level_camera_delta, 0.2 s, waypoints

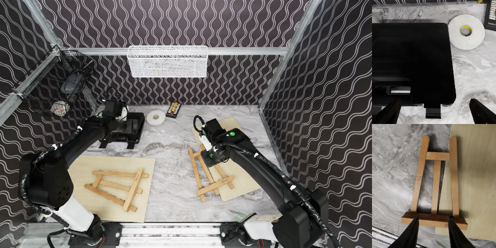R 105 639 316, -11 97 23, 91 0 42, 39. L -303 655 511, 1 81 59, 100 0 -3, 91. Camera 800, 0 78 63, 100 0 0

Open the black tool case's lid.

R500500500500500500501 L502452500518502498501
